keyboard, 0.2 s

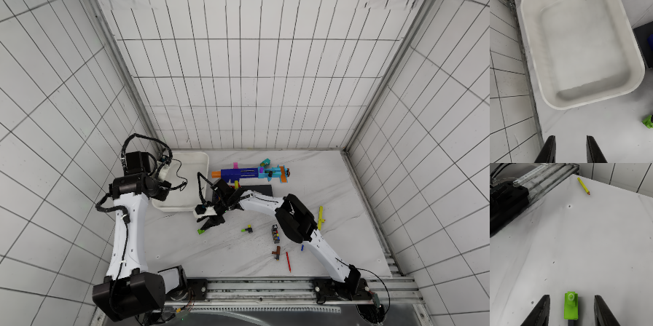R -186 823 354, -75 49 -44, -50 -1 86, 36. L -314 629 411, -10 85 52, 94 25 -23, 21. Camera 893, 0 76 65, 100 0 0

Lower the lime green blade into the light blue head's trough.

R> a1 f1 x1 L> x1
